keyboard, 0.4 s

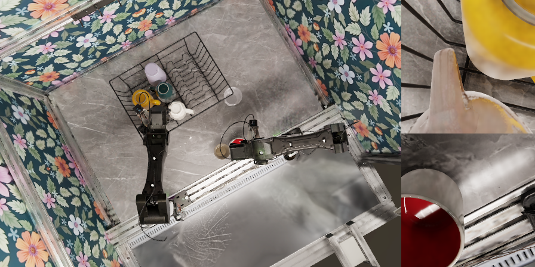R 211 1090 -5, 5 100 1, 100 -5 0, 42. L -226 1122 124, -39 83 40, 73 1 69, 79. Camera 1216, 0 100 5, 100 0 0

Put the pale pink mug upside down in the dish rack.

R> d1 f39 s1 e3 x1 L> f5 x36
